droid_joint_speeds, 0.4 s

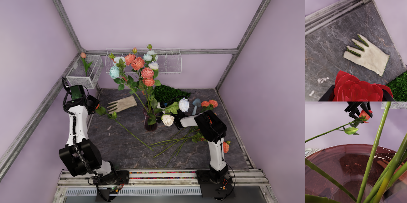R joints 31 122 62 61 -62 3, 347 73 168, -4 100 0, 100 4 -2, 67. L joints 22 85 82 -48 9 -40, 375 431 243, 62 9 -78, 69 -53 49, 49. Camera -120 59 880, 63 0 -78, -1 -100 0

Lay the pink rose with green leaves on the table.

[0.00, 0.00, 0.00, 0.00, 0.00, 0.00, 0.33, -0.04, 0.42, -0.44, 0.45, -0.07, -0.02, 0.53]
